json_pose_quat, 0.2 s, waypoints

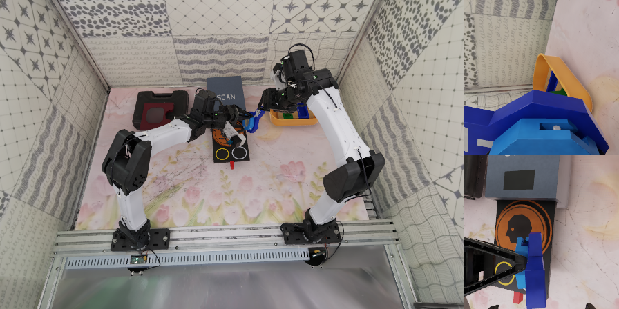R 358 -154 291, 39 38 -84, 14 -93 -35, 52. L 368 -85 197, 17 -92 -34, -19 31 -93, 62. Camera -187 -10 941, 49 -2 -87, -4 -100 0
{"right": {"position": [0.358, -0.154, 0.291], "rotation": [0.190, -0.958, -0.033, -0.212], "gripper": 0.052}, "left": {"position": [0.368, -0.085, 0.197], "rotation": [0.017, -0.129, 0.810, -0.572], "gripper": 0.062}}

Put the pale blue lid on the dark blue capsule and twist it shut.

{"right": {"position": [0.370, -0.140, 0.269], "rotation": [0.212, -0.954, -0.035, -0.208]}, "left": {"gripper": 0.051}}
